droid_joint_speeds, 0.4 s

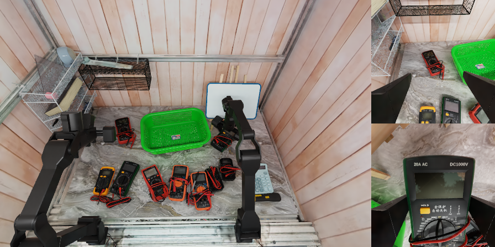R joints 2 135 124 -77 4 44, 466 -298 75, 4 -7 -100, -67 -74 3, 79. L joints -1 69 73 -43 0 0, 350 299 292, 78 0 -63, -2 -100 -1, 86. Camera -116 -59 907, 63 -1 -78, -1 -100 0

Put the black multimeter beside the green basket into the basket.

[0.01, 0.00, 0.11, -0.09, 0.02, 0.01, 0.55, 0.00, 0.00, 0.00, 0.00, 0.00, 0.00, 0.00]
